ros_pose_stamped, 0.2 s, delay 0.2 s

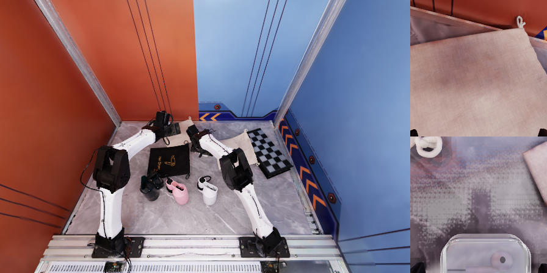R 485 -52 20, 39 -12 -91, -27 -96 1, 89. L 578 145 108, 71 -11 -70, 9 -97 24, 87. Camera -55 -63 793, 65 0 -76, 0 -100 -1
right_pose: {position: {x: 0.4851, y: -0.0521, z: 0.0205}, orientation: {x: 0.970, y: -0.130, z: 0.204, w: 0.032}}
right_gripper: {position: 0.0889}
left_pose: {position: {x: 0.5781, y: 0.1452, z: 0.1080}, orientation: {x: 0.918, y: 0.087, z: 0.376, w: 0.094}}
left_gripper: {position: 0.0873}

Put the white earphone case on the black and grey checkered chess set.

right_pose: {position: {x: 0.4847, y: -0.0518, z: 0.0200}, orientation: {x: 0.970, y: -0.129, z: 0.204, w: 0.035}}
right_gripper: {position: 0.0760}
left_pose: {position: {x: 0.5779, y: 0.1453, z: 0.1077}, orientation: {x: 0.918, y: 0.087, z: 0.375, w: 0.094}}
left_gripper: {position: 0.0885}
